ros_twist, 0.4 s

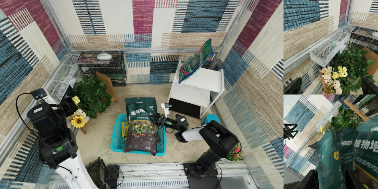R 270 1 216, 32 93 16, 62 -8 -78, 52. L 210 428 475, 83 52 -21, 53 -85 0, 94. Camera -98 60 895, 63 -1 -78, -3 -100 -1

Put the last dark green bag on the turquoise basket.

right_twist: {linear: {x: -0.002, y: 0.003, z: 0.000}, angular: {x: 0.01, y: 0.00, z: 0.00}}
right_gripper: {position: 0.011}
left_twist: {linear: {x: 0.000, y: 0.000, z: 0.000}, angular: {x: 0.00, y: 0.00, z: 0.00}}
left_gripper: {position: 0.094}
